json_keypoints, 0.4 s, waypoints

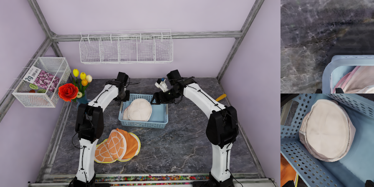R 425 -54 156, 14 59 -79, 40 -77 -50, 79. L 510 158 85, 38 -4 -92, -9 -100 0, 17. Camera -101 49 892, 63 0 -78, -2 -100 -1
{"right": {"points": [408.3, -124.9, 251.6, 404.9, -16.2, 180.9, 444.6, -91.7, 131.6]}, "left": {"points": [463.9, 162.4, 195.6, 508.3, 139.6, 85.0, 511.8, 176.1, 84.9]}}

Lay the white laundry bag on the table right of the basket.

{"right": {"points": [418.9, -83.1, 194.2, 415.3, 19.5, 114.6, 452.2, -61.8, 70.4]}, "left": {"points": [463.9, 162.4, 195.6, 509.1, 148.0, 85.0, 511.0, 167.9, 85.0]}}
